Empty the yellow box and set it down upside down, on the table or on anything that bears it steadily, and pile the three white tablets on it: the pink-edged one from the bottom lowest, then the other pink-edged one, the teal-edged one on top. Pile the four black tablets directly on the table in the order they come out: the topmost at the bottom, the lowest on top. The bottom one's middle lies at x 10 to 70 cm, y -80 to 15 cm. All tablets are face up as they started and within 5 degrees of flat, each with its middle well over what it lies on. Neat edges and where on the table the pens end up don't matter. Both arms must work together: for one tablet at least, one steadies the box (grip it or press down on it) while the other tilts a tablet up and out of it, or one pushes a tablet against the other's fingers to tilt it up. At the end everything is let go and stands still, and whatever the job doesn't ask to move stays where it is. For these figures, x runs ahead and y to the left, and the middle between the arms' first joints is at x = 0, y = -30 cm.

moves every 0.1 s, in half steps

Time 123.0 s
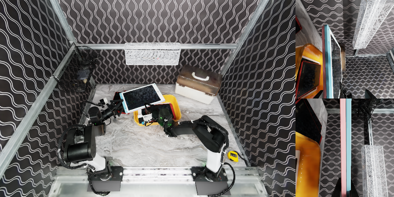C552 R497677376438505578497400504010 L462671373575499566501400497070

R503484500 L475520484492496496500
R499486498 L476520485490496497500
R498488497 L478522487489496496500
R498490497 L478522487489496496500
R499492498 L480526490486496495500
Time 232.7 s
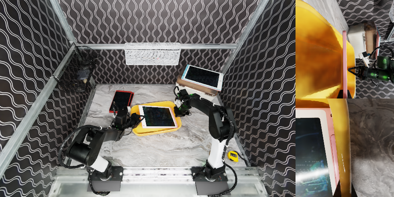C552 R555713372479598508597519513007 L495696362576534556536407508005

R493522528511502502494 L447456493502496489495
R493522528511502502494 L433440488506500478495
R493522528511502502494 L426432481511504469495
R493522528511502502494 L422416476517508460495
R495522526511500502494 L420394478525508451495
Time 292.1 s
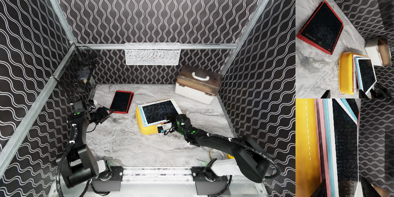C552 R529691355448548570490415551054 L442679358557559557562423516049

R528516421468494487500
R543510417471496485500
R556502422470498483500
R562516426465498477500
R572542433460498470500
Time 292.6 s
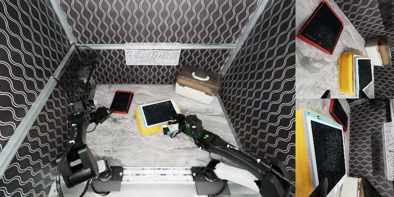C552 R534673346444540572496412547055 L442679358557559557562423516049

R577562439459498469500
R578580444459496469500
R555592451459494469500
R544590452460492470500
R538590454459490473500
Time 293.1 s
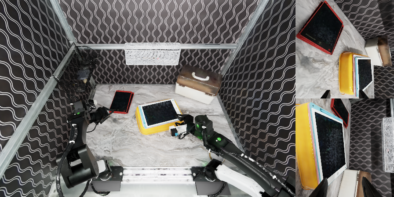C552 R544670343446544572494413549055 L442679358557559557562423516049

R542580456463492475500
R537574457466492478500
R530574457464492479500
R527576459464492479500
R525578461464492479500
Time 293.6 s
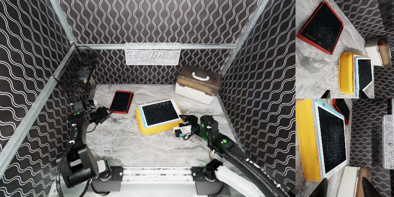C552 R549669341447545572493413549055 L442679358557559557562423516049

R525574461464492479500
R523572460466492481500
R517574462464492482500
R512574463464492482500
R510576467464494482500
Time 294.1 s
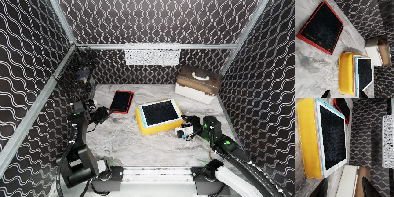C552 R551668340447545572492413549055 L442679358557559557562423516049

R510572467465494484500
R510574467465494484500
R511574469465494484500
R510570470468496484500
R509562473471498485500
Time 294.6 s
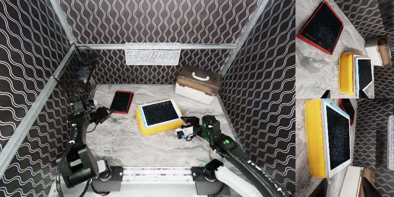C552 R551672339447551568489416554055 L442679358557559557562423516049

R511548474476498488500
R509536478483498490500
R507526482487500492500
R506518488491500494500
R505512494495500496500
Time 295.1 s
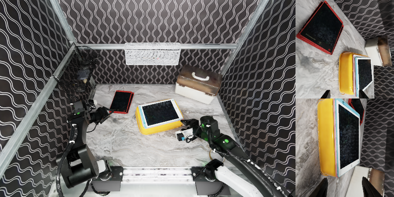C552 R552677336449559563485422561055 L442679358557559557562423516049

R503504498
R500500500
hold
hold
hold
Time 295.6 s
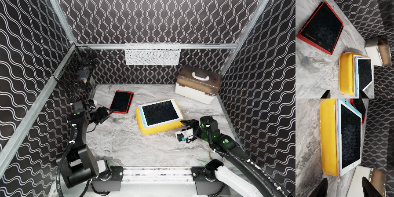C552 R552678336449560562484423561055 L442679358557559557562423516049

hold
hold
hold
hold
hold
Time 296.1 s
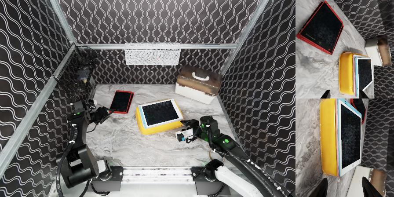C552 R552678336449560562484423561055 L442679358557559557562423516049

hold
hold
hold
hold
hold
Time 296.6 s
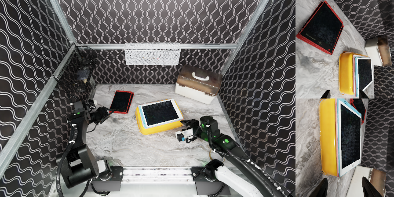C552 R552678336449559562484422561055 L442679358557559557562423516049

done
